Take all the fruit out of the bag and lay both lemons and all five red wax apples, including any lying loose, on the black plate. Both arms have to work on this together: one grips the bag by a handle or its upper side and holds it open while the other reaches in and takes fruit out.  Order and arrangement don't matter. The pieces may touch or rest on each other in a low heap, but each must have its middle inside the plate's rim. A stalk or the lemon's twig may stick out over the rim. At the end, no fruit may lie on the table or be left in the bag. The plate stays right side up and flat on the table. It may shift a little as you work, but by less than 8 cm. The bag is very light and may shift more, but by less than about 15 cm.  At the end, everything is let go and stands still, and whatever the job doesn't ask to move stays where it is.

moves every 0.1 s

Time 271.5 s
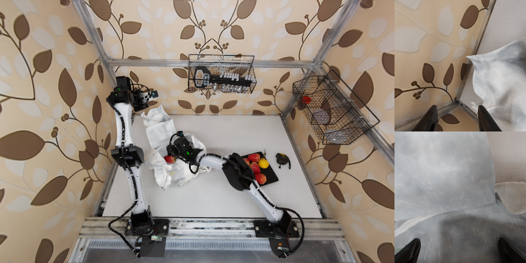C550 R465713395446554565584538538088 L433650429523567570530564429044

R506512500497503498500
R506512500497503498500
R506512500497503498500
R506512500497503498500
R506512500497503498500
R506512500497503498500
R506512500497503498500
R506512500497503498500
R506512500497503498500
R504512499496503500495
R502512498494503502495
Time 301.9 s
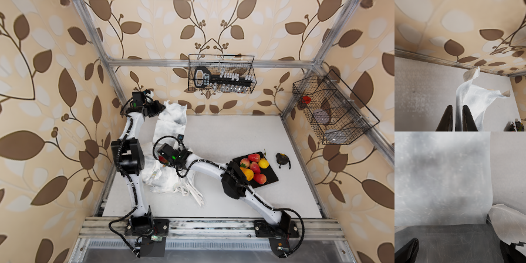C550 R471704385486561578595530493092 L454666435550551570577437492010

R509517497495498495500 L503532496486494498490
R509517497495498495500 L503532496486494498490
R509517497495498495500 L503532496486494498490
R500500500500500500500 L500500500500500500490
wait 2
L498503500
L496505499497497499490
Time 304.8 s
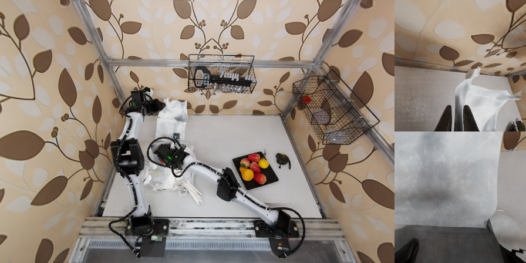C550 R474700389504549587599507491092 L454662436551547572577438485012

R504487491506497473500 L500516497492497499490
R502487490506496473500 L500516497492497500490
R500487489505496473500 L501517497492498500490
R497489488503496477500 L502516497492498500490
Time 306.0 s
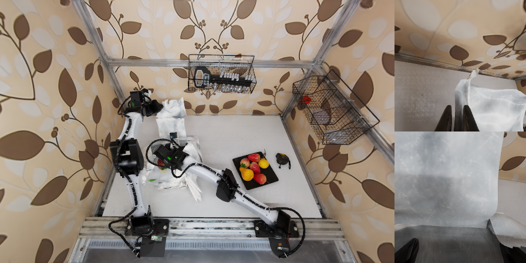C550 R480694391518535592597478489092 L450665435544552573580441493011

R485506489495496500500 L513507498496503495490
R485506490495496502500 L516504498497504495490
R486506491496497503500 L518503499498504494491
R487505492496497503500 L520501500499505494491
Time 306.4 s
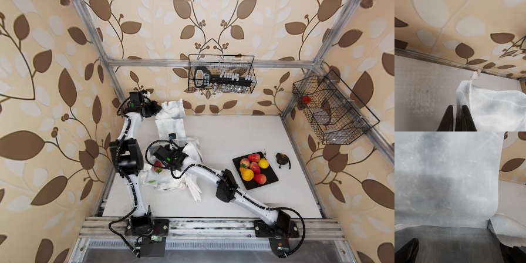C550 R479695390518535592597476491092 L448667434542555572582442496008

R488504493496498503500 L521499500499505493492
R489504494496498503500 L522498501500505493492
R490503495497499503500 L523497501500506492492
R492502496497499502500 L525496502501506492493
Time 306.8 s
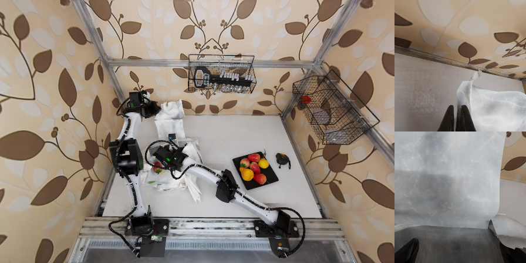C550 R479695389516537592597477492092 L447667434541556572582443498007

R493501496 L525496502501506492493
R494501497 L526495502501506491493
R495500498 L526494502501506491493
R496500498 L527494502501506491493
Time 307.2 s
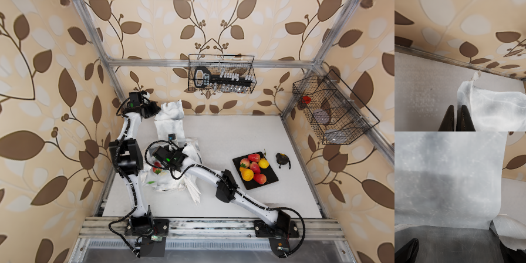C550 R478696389515538591597478493092 L446668434540557572582443499007

R496500498 L527493503502506491494
R497500499 L527493503502507491494
R497499499 L528493503502507491494
R497499499 L528493503502507491494
R498499499 L528492503502507491494
R498499499 L528492503502507491494
R498499499 L528492503502507491494
R498499500 L529492503502507491494
R498499500 L529492504503507491494
R498499500 L529491504503507491494
R498499500 L529491504503507491494
L529491504503507491495
L529491504503507491495
R501500500501500499500 L529494504503507491495
R503501500501500497500 L529497503503507491495
R504502500501500495500 L529499503503507491495
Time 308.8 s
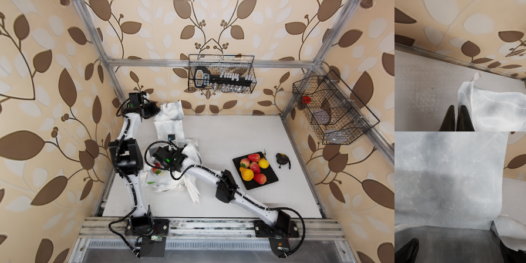C550 R477696389514538591597478494092 L446669434540558572583444500005

R506502500501500494500 L530499503503507491495
R508503501501500493500 L531500504502507491495
R509503501501500491500 L531500504502508491495
R513501500500499489500 L531503504502508490496
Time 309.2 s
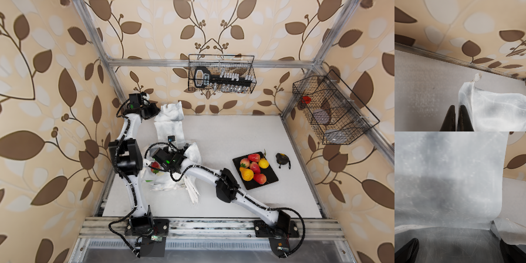C550 R477698389515535592597479492092 L446670433539557572583444499004

R514501500499499486500 L530505504502507490496
R516502500498499485500 L530507505502507490496
R517503500498500483500 L530510506501507490496
R519504499497500481500 L530514506500507490496
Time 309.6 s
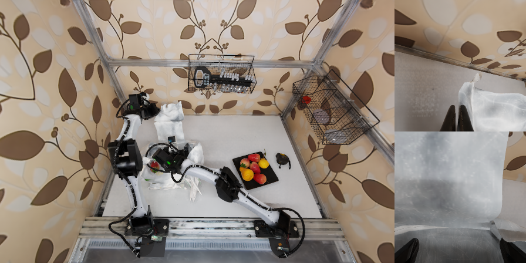C550 R477698389515533593598479492092 L446669433539556573583444498004

R521505499497500479500 L530516506500507490496
R522507499496499478500 L530516506499507490496
R523508499496500476500 L530517506499507490496
R525509499496500474500 L530517507498508490496
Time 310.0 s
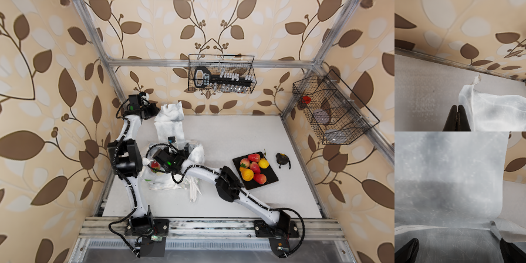C550 R477698389515532594597479492092 L445668433539554575583445496000

R526511499496500473500 L531518505497508490500
R525512499495500474500 L531519504495507489500
R525512499494500474500 L531519503495507488500
R525512498494501474500 L531519503494506488500
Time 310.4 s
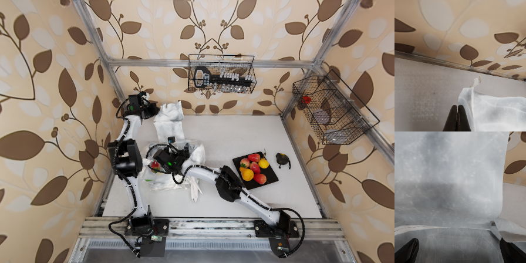C550 R477698389515530594597478492092 L445668434539553575584446494000

R525513498494501475500 L531520503494506488500
R525513498493501475500 L531520503494506488500
R525513498493501475500 L531520503494506488500
R524514498493501476500 L531520502493506488500
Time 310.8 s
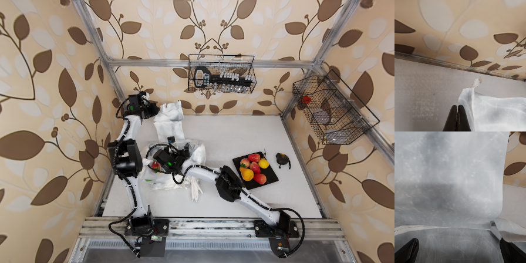C550 R478697389515529594597477492092 L445668434539553576584447494000

R523514498493501477500 L531521502493506488500
R521517498492500479500 L530521502493506488500
R518519498492500482500 L529521502493506488500
R514520497492499485500 L525519501493505488500
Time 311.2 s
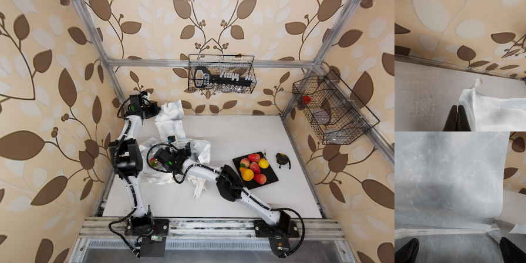C550 R480695389519527594595469490092 L447668435541551576584446492000

R512521497492499486500 L524518499492504489500
R511521497492499487500 L524518499492504489500
R510521497492499487500 L524519499492504489500
R511520497493499487500 L523518499492504489500
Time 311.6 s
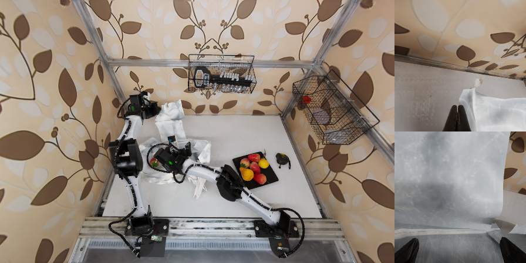C550 R481695389519527594594469490092 L447668435541551576583446491000

R510520497493499487500 L523518499492504489500
R510520497493499488500 L523518499492504489500
R510520497493499488500 L523518499492504489500
R510520497493499488500 L523518499492504489500
R509519496494499488500 L523518499492504489500
R509519496494499488500 L523518499492504489500
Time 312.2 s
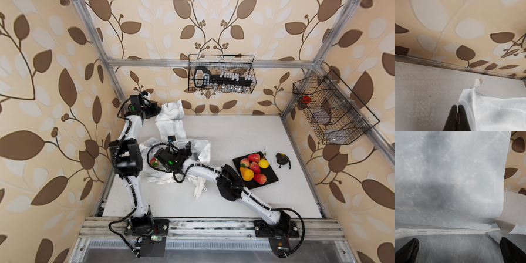C550 R481695390519528594594468490092 L447668435541551575583445491000

R509519496494499488500 L522518499492504489500
R509518496494499488500 L522518499492504489500
R509519496494499488500 L522518499492504489500
R509518496494499488500 L522518499492503489500
R509518496494499489500 L522518499492503490500
R509519496494499488500 L522518498492503490500
R508519496494499488500 L522518499492504490500
R508518496495499489500 L522518498492503490500
R508518496495499489500 L522518498492503490500
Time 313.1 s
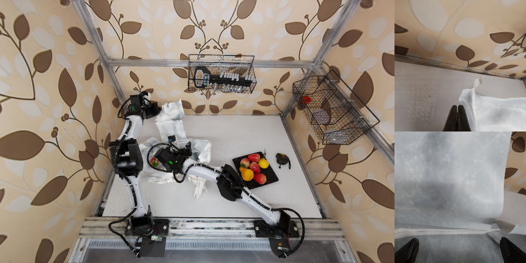C550 R481695390519528594594468491092 L448668435542551575583445491000

R508519496495499489500 L521518498492503490500
R507519496495499489500 L521518498492503490500
R507519496495499489500 L520518498492503490500
R507519496495499489500 L520518499492503490500
R507519496495499489500 L520517498492503490500
R506518496495499489500 L520518499492503490500
R506518496495499489500 L520518498492503490500
R506518496495499489500 L520518499492503490500
R506518496495499489500 L520518499492503490500
R506518496495499489500 L520517498492503490500
R506518496495499489500 L520518498492503490500
R500500500500500500500 L500500500500500500500
